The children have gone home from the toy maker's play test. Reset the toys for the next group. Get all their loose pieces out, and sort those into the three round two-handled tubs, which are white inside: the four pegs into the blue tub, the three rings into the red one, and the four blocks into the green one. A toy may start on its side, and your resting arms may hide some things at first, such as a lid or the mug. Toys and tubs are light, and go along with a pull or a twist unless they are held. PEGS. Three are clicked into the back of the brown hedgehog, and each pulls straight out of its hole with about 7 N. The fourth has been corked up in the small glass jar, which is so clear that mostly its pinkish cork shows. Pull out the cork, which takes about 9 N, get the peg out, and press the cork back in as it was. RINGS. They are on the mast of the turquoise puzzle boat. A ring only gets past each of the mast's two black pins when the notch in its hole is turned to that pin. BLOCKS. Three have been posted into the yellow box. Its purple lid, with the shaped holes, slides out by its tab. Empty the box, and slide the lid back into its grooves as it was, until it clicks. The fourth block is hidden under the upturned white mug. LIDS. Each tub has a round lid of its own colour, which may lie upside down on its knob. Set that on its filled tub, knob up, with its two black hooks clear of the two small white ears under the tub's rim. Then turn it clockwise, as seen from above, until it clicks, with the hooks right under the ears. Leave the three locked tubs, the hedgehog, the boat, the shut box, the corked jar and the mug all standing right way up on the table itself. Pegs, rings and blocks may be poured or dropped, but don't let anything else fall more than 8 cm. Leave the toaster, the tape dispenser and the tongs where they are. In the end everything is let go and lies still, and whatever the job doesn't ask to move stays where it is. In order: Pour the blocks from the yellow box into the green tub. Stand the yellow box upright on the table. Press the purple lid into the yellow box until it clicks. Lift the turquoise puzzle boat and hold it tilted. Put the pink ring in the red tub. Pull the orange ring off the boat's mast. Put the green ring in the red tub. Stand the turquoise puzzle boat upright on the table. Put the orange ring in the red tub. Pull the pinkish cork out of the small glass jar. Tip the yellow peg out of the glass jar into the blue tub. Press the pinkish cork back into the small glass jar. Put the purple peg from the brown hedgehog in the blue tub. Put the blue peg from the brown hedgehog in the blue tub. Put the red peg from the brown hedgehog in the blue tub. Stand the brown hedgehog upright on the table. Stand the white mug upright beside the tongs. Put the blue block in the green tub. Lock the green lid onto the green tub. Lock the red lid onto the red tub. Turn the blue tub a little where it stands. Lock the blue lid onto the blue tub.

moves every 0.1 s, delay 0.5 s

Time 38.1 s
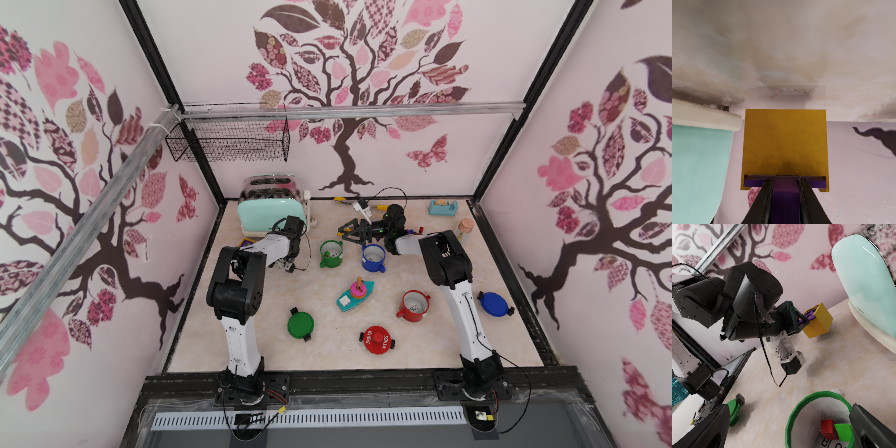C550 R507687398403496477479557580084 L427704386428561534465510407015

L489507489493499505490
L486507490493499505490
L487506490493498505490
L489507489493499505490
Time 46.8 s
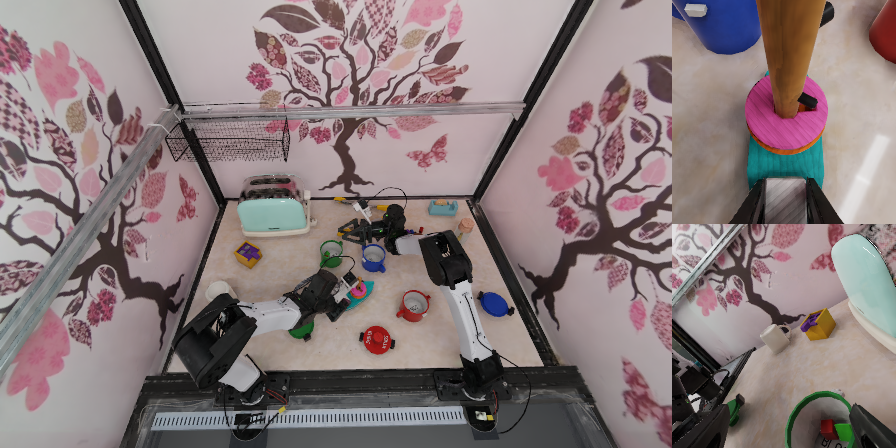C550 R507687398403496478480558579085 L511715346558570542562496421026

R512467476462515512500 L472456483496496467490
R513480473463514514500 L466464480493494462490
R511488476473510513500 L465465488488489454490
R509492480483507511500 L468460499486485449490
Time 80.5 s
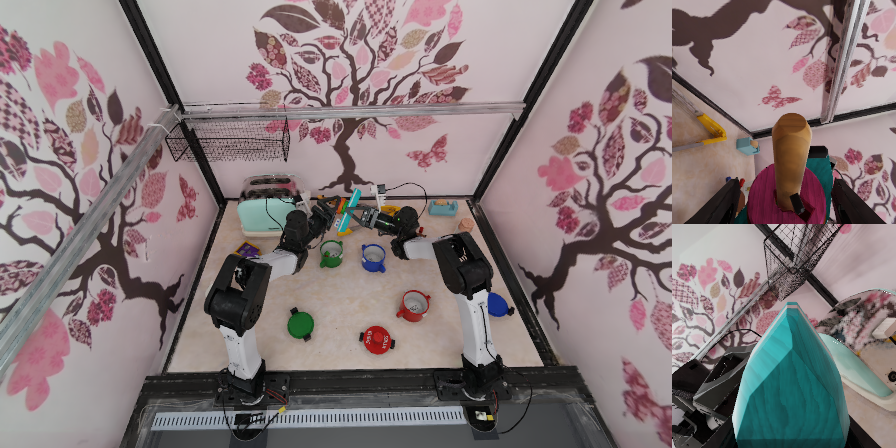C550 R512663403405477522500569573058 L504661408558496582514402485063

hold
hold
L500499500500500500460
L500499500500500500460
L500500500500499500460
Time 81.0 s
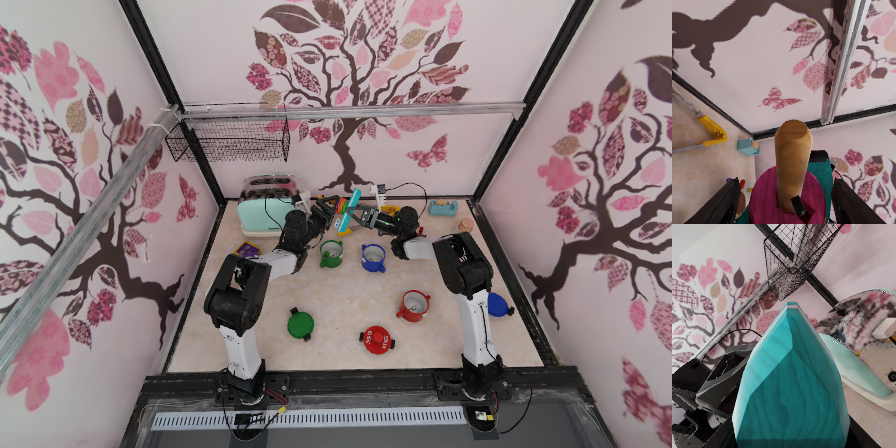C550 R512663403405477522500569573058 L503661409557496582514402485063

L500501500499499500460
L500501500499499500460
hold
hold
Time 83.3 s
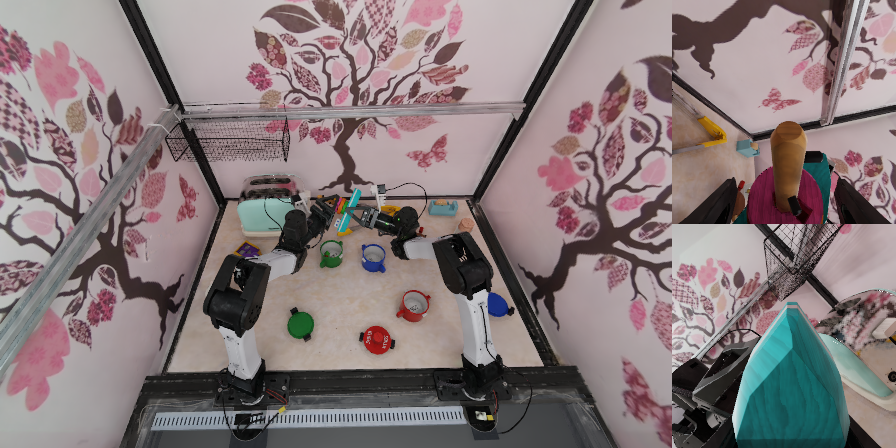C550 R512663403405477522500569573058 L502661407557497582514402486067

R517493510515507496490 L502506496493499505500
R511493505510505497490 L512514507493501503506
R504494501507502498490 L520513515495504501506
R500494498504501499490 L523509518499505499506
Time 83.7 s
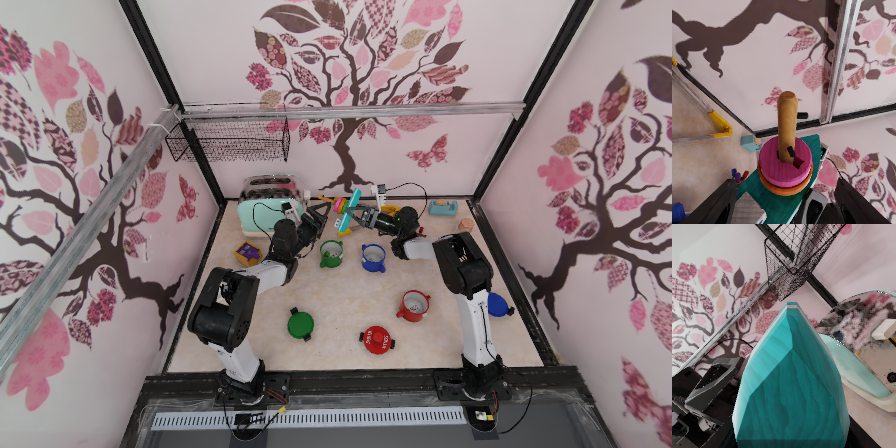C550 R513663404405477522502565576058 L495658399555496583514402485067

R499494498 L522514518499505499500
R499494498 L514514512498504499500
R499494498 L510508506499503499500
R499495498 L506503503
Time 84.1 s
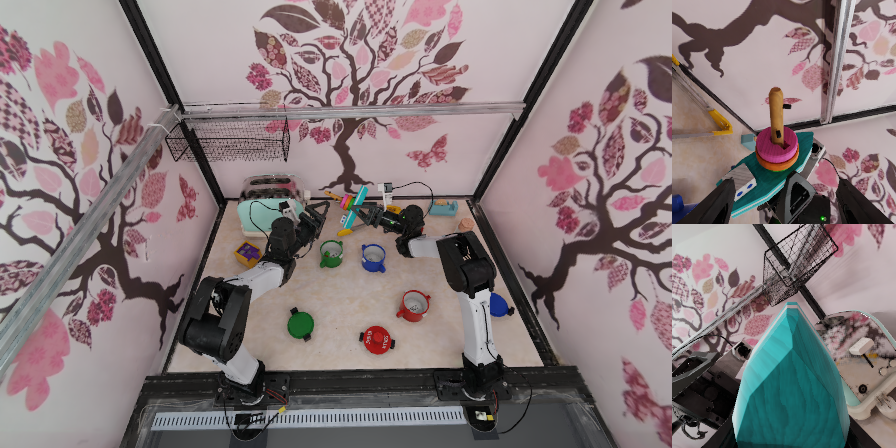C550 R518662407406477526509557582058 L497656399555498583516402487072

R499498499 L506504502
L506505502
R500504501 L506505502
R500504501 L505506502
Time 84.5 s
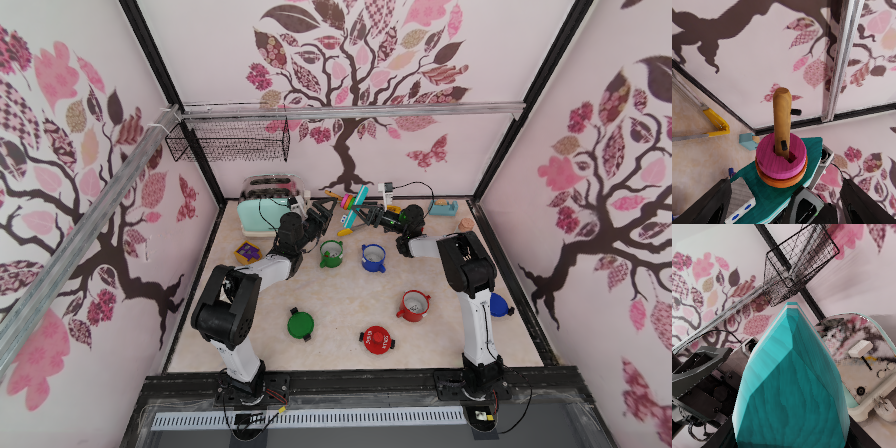C550 R518661407406477526509555583058 L501658403557499582515402488075

R500503501 L503506501
R500503500 L502504500
R500503500
R500502500
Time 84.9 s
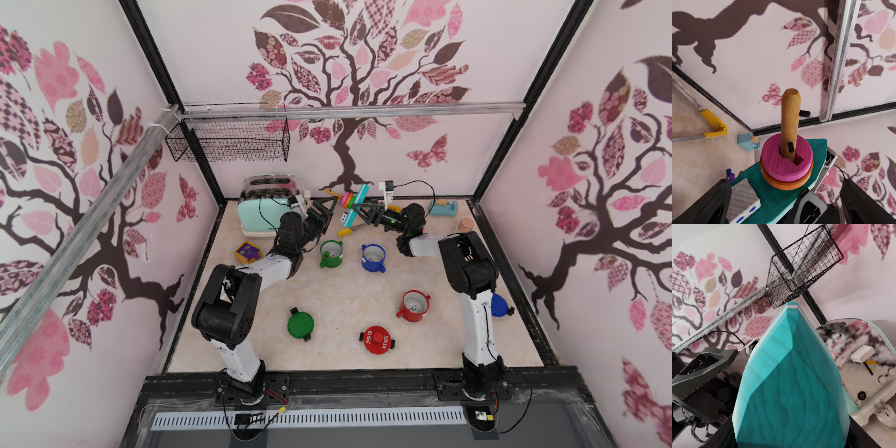C550 R518660406406477526509554583058 L501658403558498582514402487075

R500502500
R500502500
R500502500
L505498507499499502500
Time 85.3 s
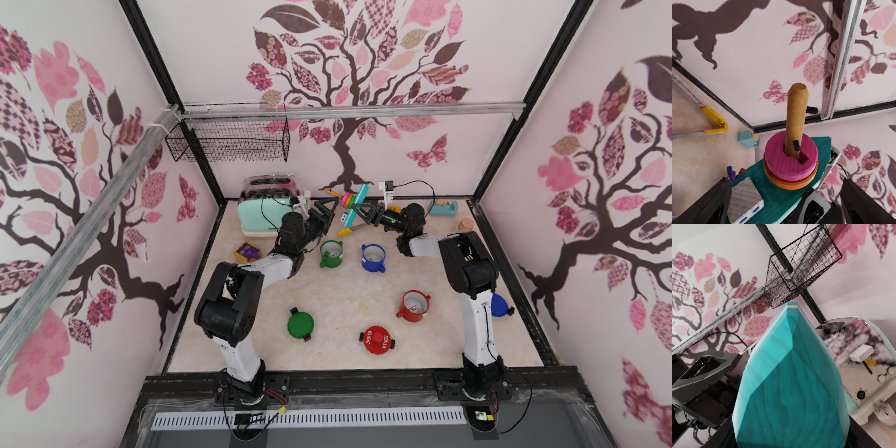C550 R518660406406477526509555583058 L502659403559498581514402488075

L510495513499498503500
L515496519499498503500
L516503521498498503500
L512511520496497503500
L509513518496497504500
L503510511497497503500
L499507507498498503500
L497507504498498503500
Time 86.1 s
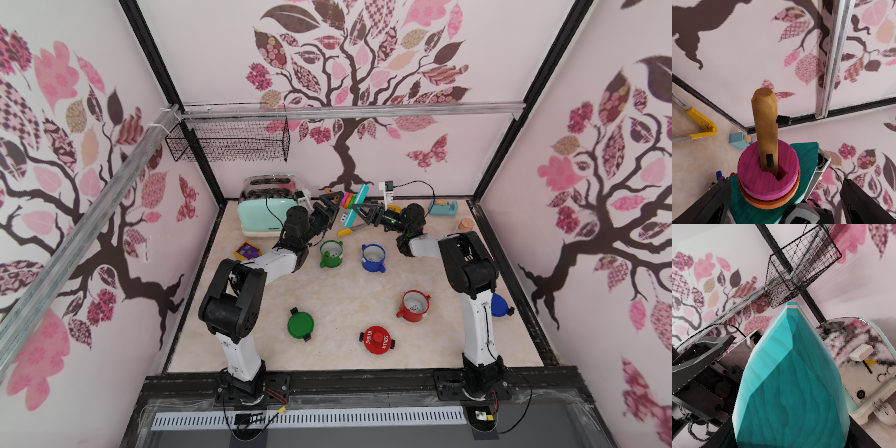C550 R518660406406477526509555583058 L508654407560496580513402485075

L497506503498498503500
L497506503498498503500
L497507503499498503500
L497505503499498502500
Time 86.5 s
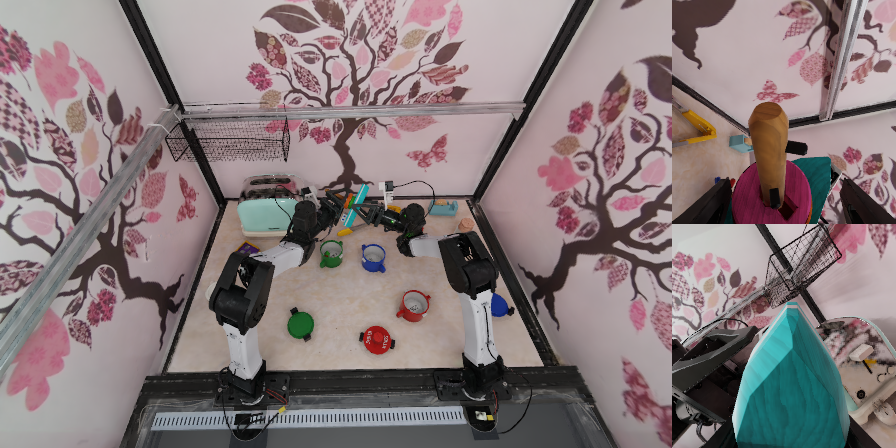C550 R518660406406477526509555583058 L511656411560498580514402487075

L497503502
L498502501
hold
hold
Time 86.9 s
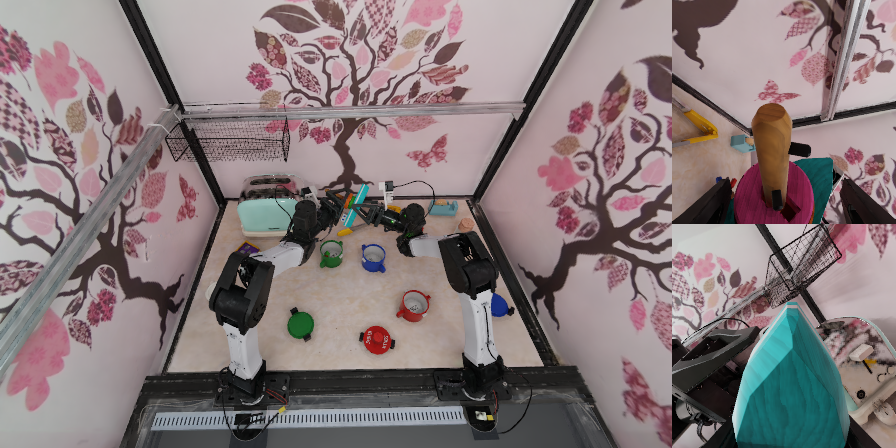C550 R518660407406477526509555583058 L511657411560500580515402488075

hold
L500500500500500500460
L500500500500500500460
L500499500500500500460
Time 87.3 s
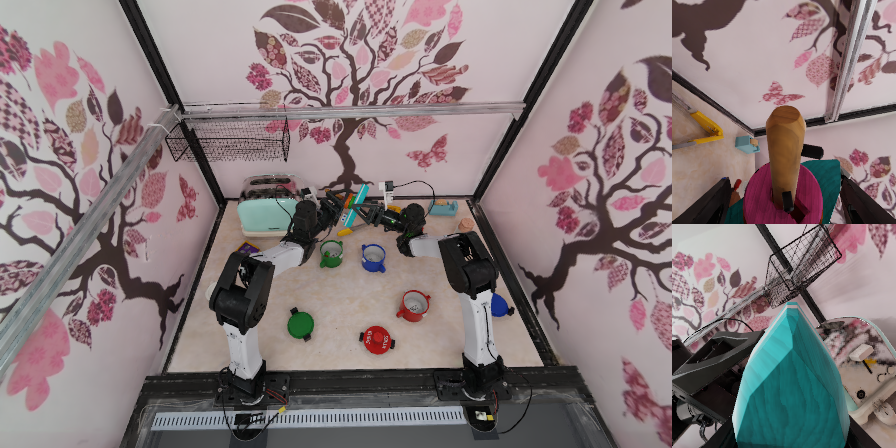C550 R518660407406477526509555583058 L510658412559501581517402489075

L500499500500500500460
L500499500500500500460
L500499500500500500460
hold
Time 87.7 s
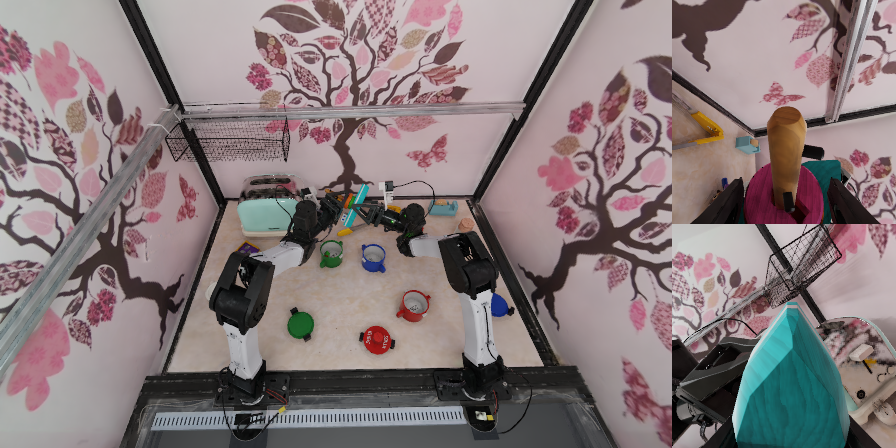C550 R518660407406477526509555583058 L510658412558501581517402489049

hold
hold
hold
L500499500501500500515
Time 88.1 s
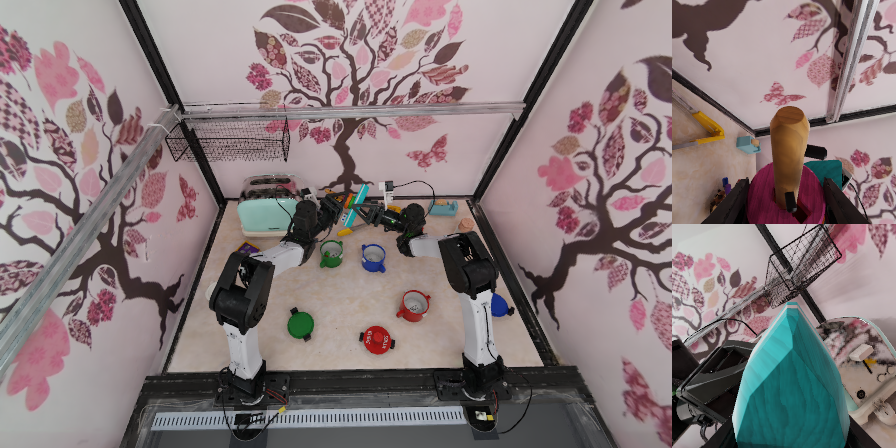C550 R518660407406477526509555583058 L510659412558501581517402490049

L500499499501500500515
L500499499501500500514
hold
hold
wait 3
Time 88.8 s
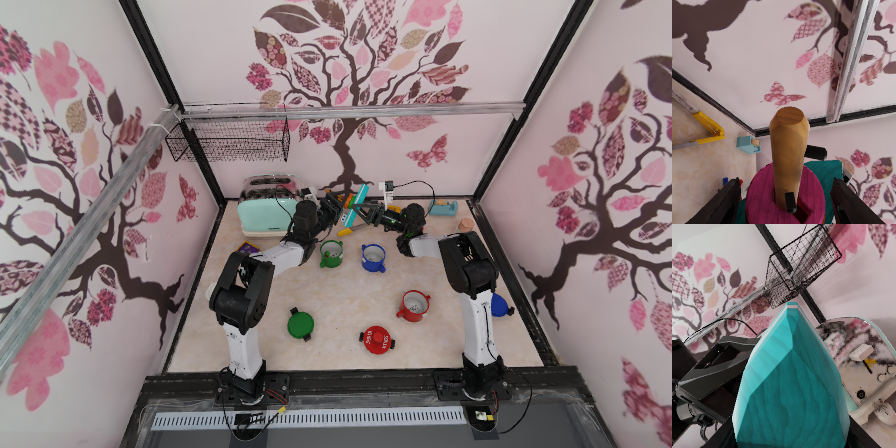C550 R518660407406477526509555583058 L510659412558501581517402489062

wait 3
L498501500
L497501501
L497501500
hold
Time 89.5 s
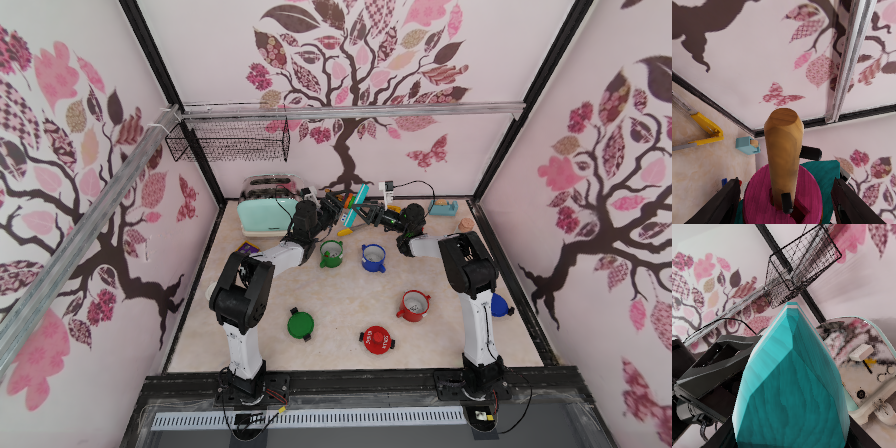C550 R518660407406477526509555583058 L510658412558501581517402488062

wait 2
L499501500499501500460
L499501500499500500460
L499500500500500499460
L499500500500500499460
L499500500500500499460
hold
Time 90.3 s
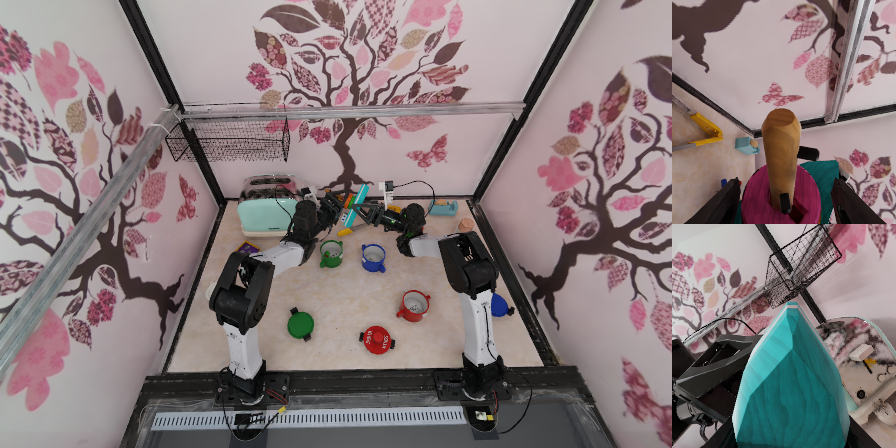C550 R518660406406477526509555583058 L510658412558501581517402489049

hold
hold
hold
hold
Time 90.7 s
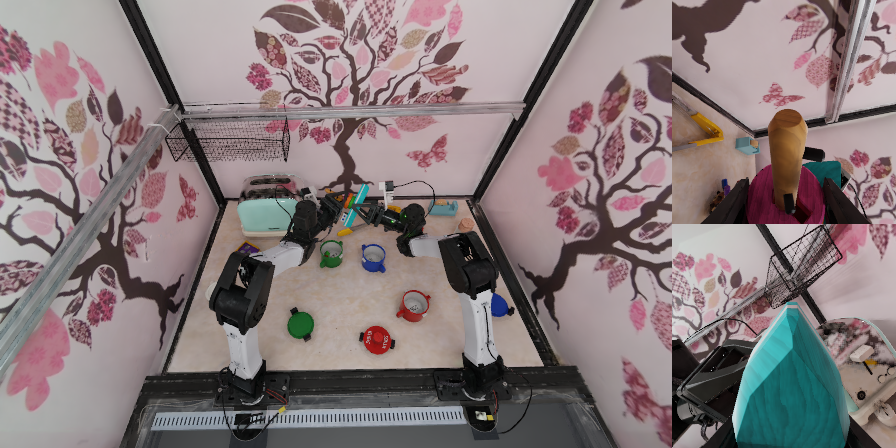C550 R518660406406477526509554583058 L510658412558500581517402488049

L500500500499500500515
L500500500499500500515
L500500500499500500514
hold
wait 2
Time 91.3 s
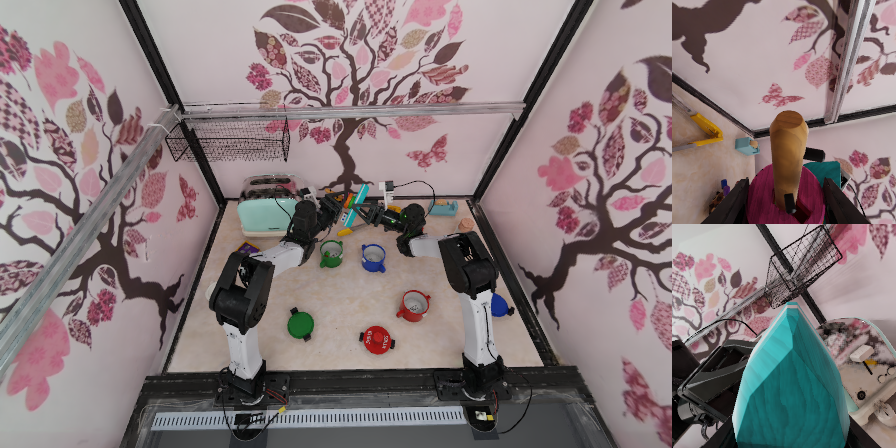C550 R518660406406477526509555583058 L510658412558500581516402488049

hold
hold
hold
hold
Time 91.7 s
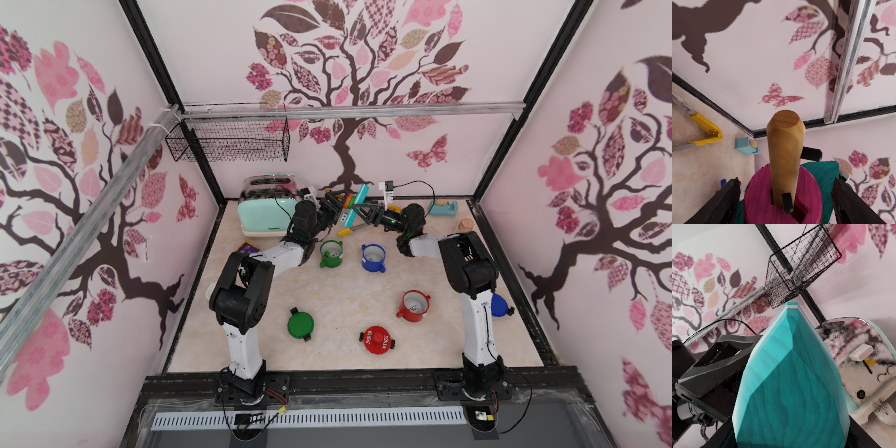C550 R518660407406477526509555583058 L510658412558500581516402489063

hold
L500497500
L500497500
L500497500
L500497500
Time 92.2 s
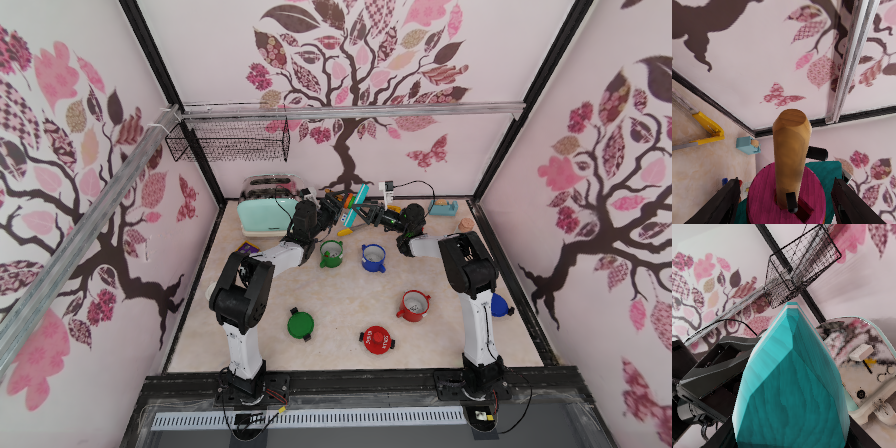C550 R518660407406477526509555583058 L510659412558501581517402490063

L500497500
L501497500
L500497500
L500497500
L499497500
L497496501
L497497501
L498497501
L500496500
L501496499
L501497499
L501497499
L501497499
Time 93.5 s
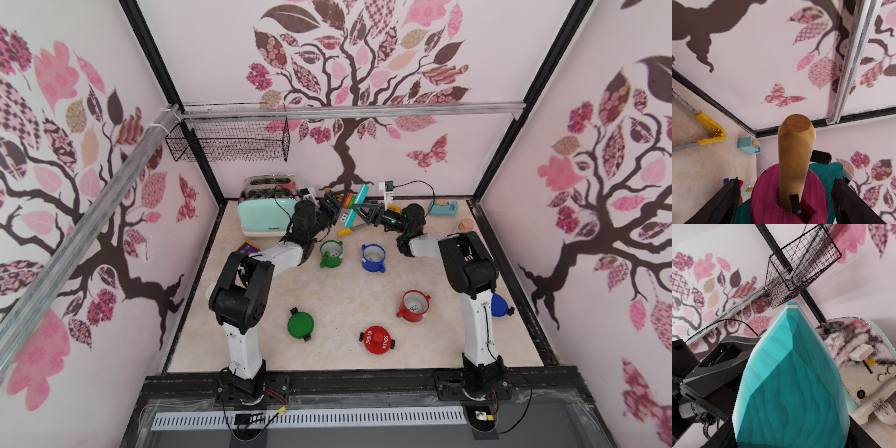C550 R518660406406477526509555583058 L509659412558502582517402490063

L501497499
L500497500
L500497500
L500497499
L500498499
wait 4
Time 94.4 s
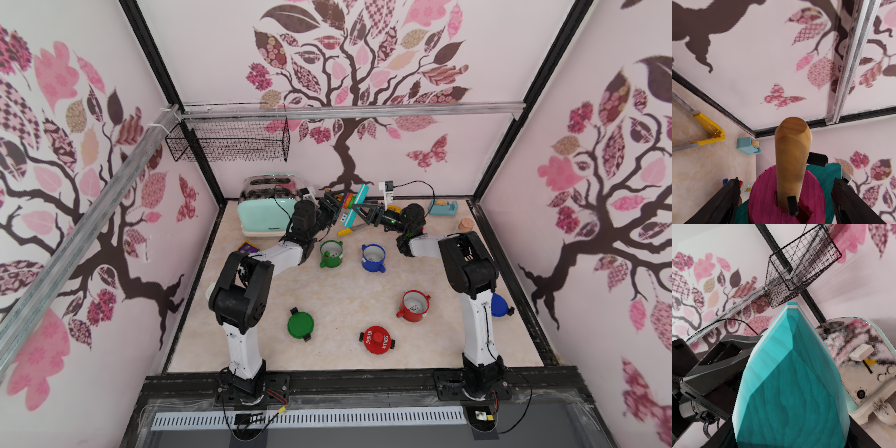C550 R518660406406477526509555583058 L509658412558501581516402490063

L500501500500500501460
L500501500500500501460
L500501500500500500460
L500500500501500500460
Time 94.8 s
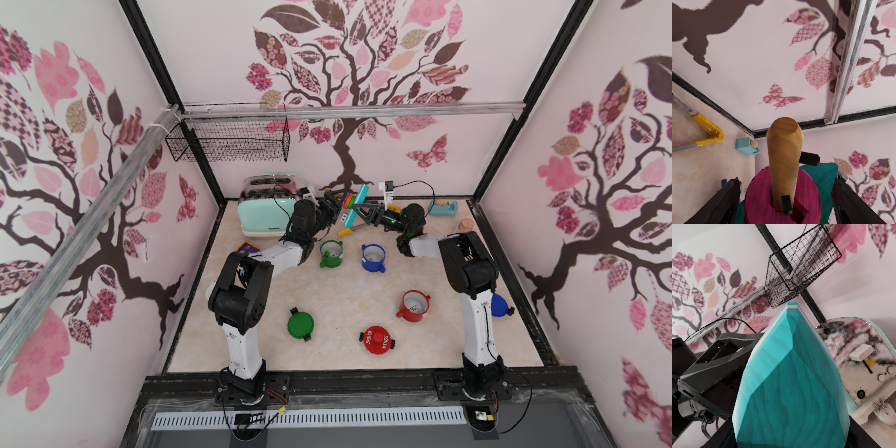C550 R518660406406477526509555583058 L509658412558501581516402489063

L500500500501500500460
hold
hold
hold
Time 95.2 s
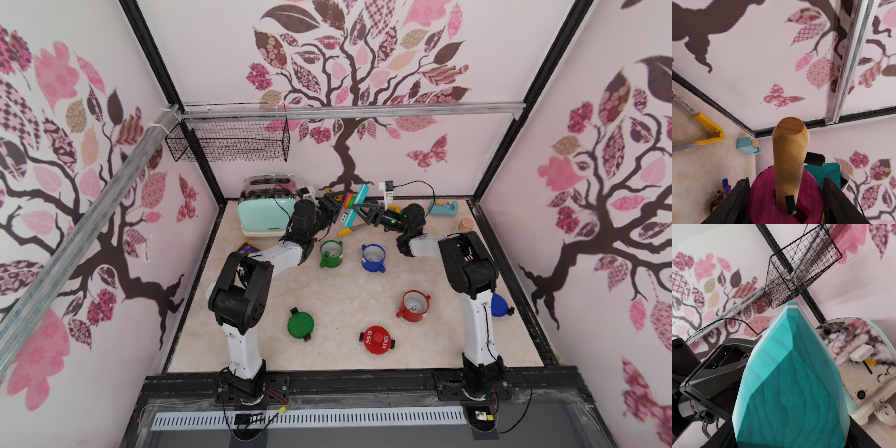C550 R518660406406477526509555583058 L509658412558501581517402490049

hold
hold
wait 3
L500501500500500500516
L500501500500500500516
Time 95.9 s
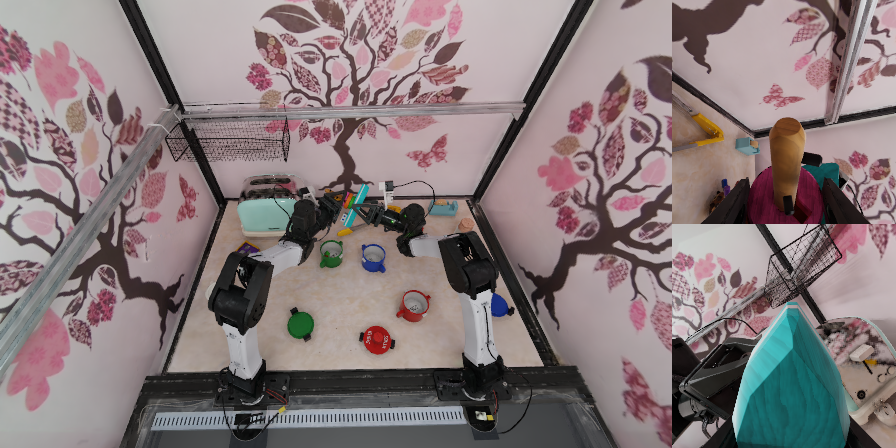C550 R518660406406477526509555583058 L509658412558501581516402489049

L500502500500500500515
L500503500
L500505500
L500506500
L500505500
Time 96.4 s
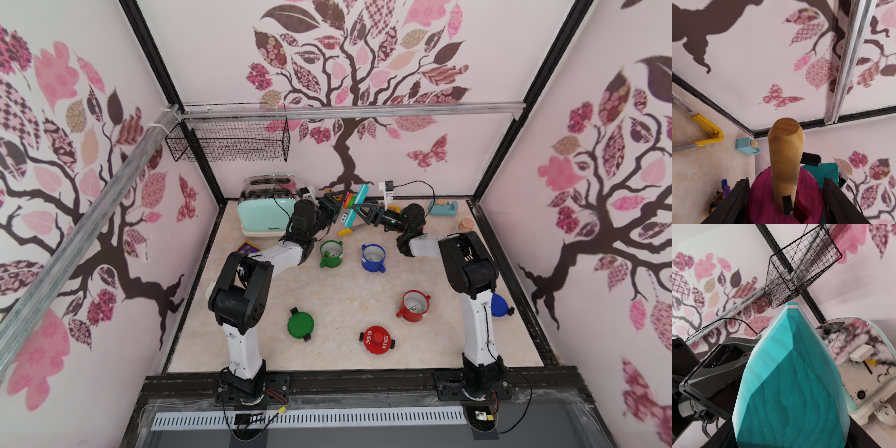C550 R518660406406477526509555583058 L509657412558500581516402488062

L500505500
L500505500
L500505500
L500504500
L500503500
L500503501
L500502500
hold
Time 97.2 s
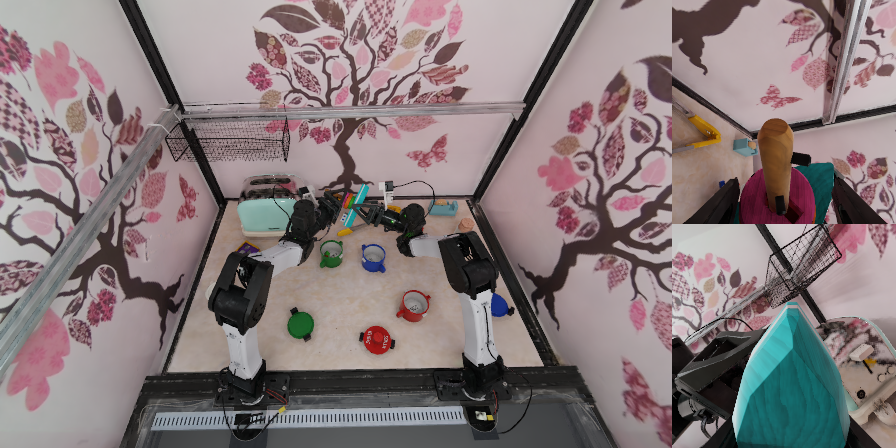C550 R518660406406477526509555583058 L509657412558499581516402488063

hold
hold
hold
R500500500507502498490 L502502499501501501500
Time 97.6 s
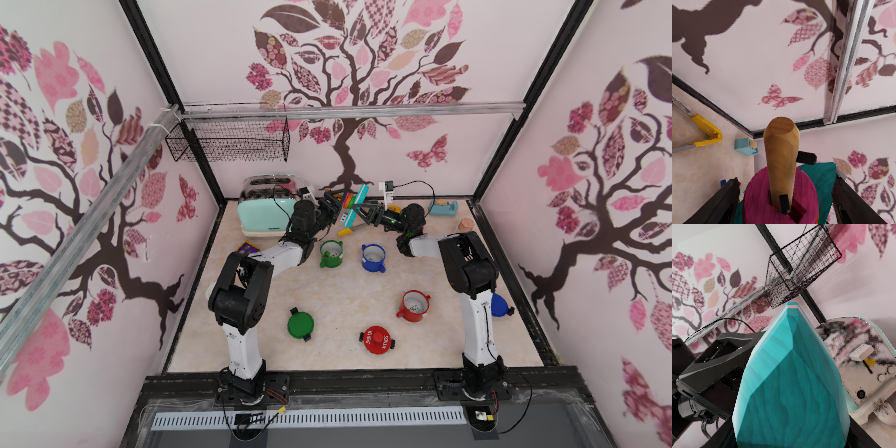C550 R518660406406477526509555583058 L509658412558500581516402489063

R500500500513503495490 L504503498501502502500
R500500500514504495490 L503503498
R500500500512503496490 L503502499
R500499500508502497490 L502502499
R500499500505502498490 L502502499
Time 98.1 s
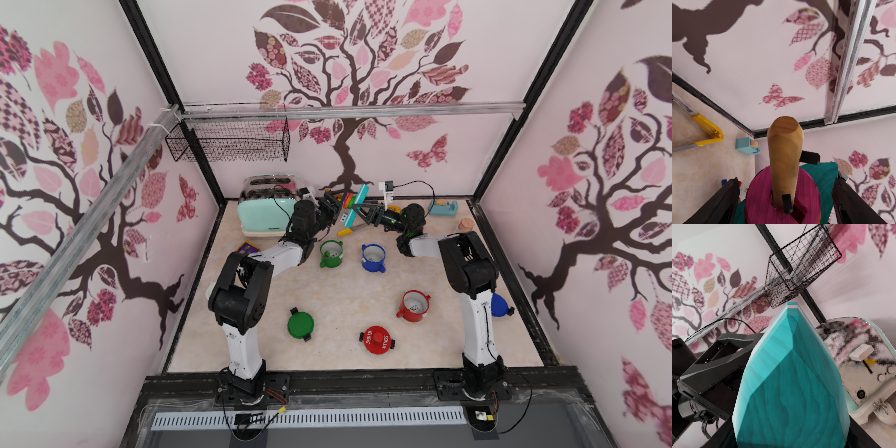C550 R518660406406477526510554583058 L509658412558501581516402489063

R500499500503501499490 L502502500
L502502500
L502502500
L501502500
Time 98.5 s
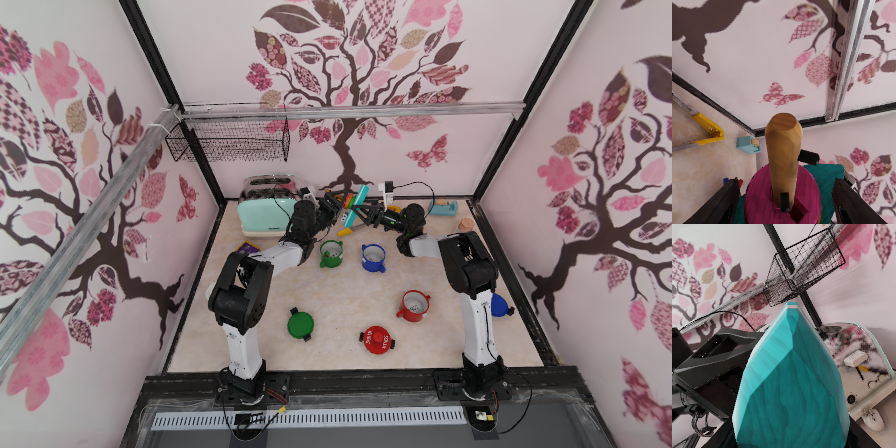C550 R518661406406478526514545588058 L509658412559501581518402488063

L501502500
L501502500
hold
hold
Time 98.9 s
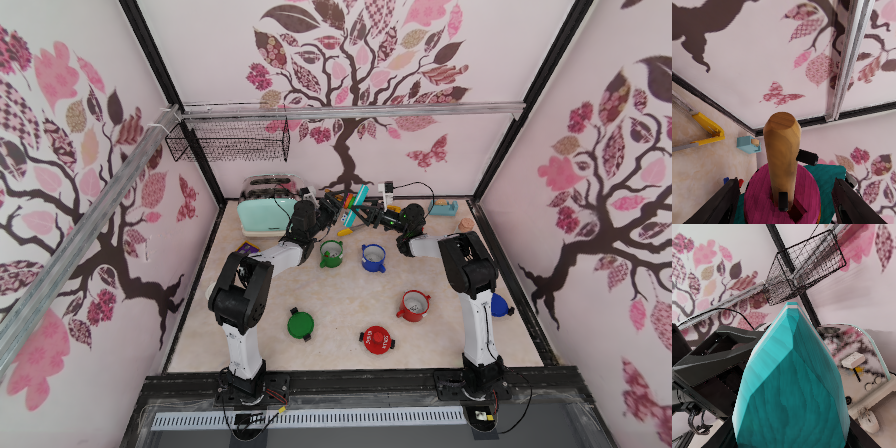C550 R518661406406478526515543589058 L509658412559501581518402488063

hold
hold
hold
L500501501500500500460
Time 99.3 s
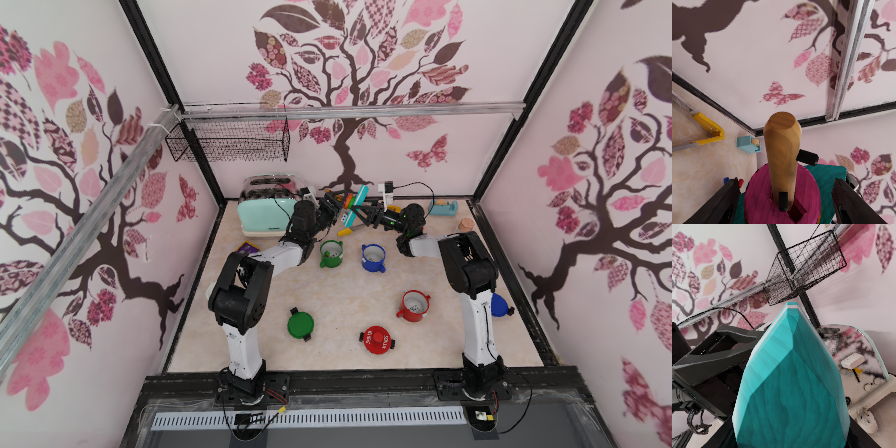C550 R518661406406478526515542590058 L509658412559501580518402488063

L499501501500500500460
L500501501500500500460
L500500500500500500460
L501500500500500499460
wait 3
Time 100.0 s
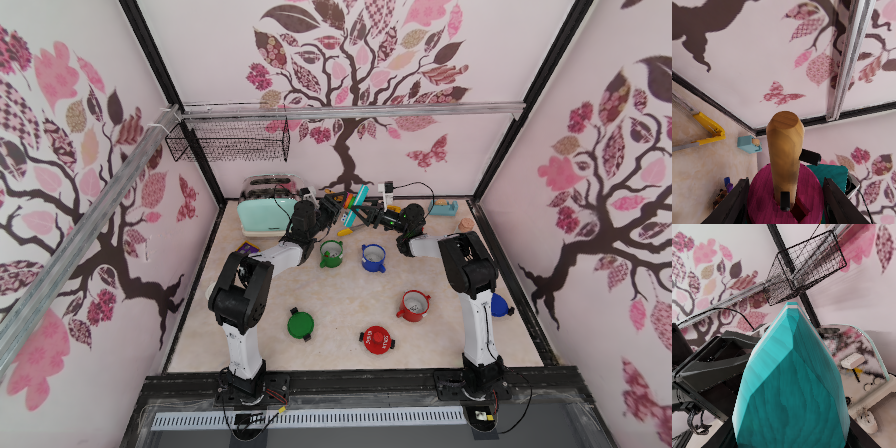C550 R518661406406478526515542589058 L509659412559501580518402488049

hold
L495498502
L491497504500501500490
R500499500488497504490 L493497503
R500499499476493509490 L494497503
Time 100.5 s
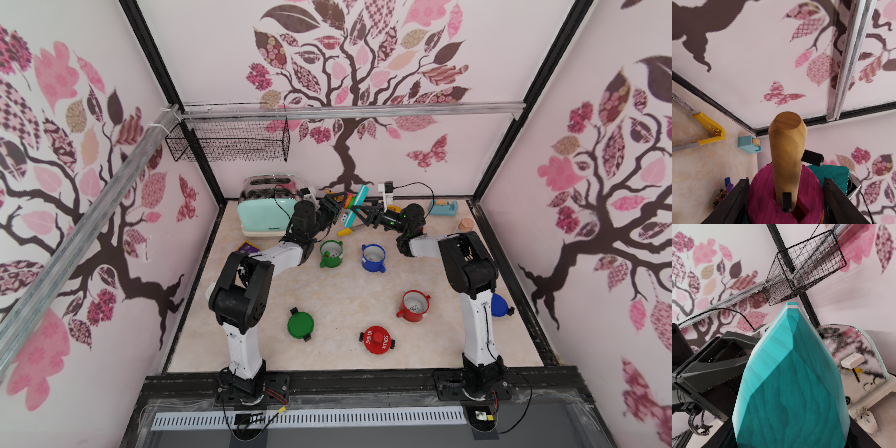C550 R518661406406478526515542589058 L509659412559501580518402488049

R500499499462489514490 L496497503
R500499499453487518490 L496497502
R500499499456487518490 L497496502
R499499499461488517490 L497496502
R499500500472491513490 L497496502
R500500500481493510490 L497497502
